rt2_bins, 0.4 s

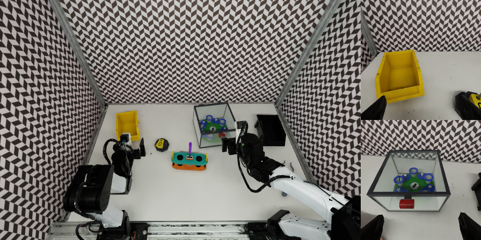R 349 -170 196, 90 13 -41, 15 -99 1, 94. L 373 304 129, 99 -1 -16, -1 -100 1, 94. Camera -117 62 886, 63 1 -77, 0 -100 -1

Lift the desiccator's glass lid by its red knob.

0 124 141 133 127 142 130 0 128 128 128 128 128 128 0
